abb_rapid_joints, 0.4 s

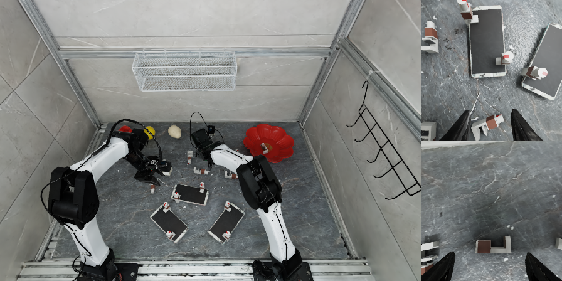R joints 34 128 97 -24 25 32, 505 -56 62, 66 -6 -75, -12 -99 -2, 79. L joints -12 107 85 -69 29 94, 323 155 110, -12 -46 -88, -97 26 0, 43. Camera -122 -57 879, 65 0 -76, -1 -100 0
T_ROB_R: MoveAbsJ [33.9,128.4,97.0,-23.5,24.7,32.4], vmax, fine, tool0;
T_ROB_R: g_MoveTo 79.3;
T_ROB_L: MoveAbsJ [-12.1,107.2,84.9,-69.4,28.8,93.9], vmax, fine, tool0;
T_ROB_L: g_MoveTo 43.4;

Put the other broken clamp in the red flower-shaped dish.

T_ROB_R: MoveAbsJ [32.9,134.3,99.1,-20.0,24.0,31.5], vmax, fine, tool0;
T_ROB_R: g_MoveTo 80.4;
T_ROB_L: g_MoveTo 43.5;
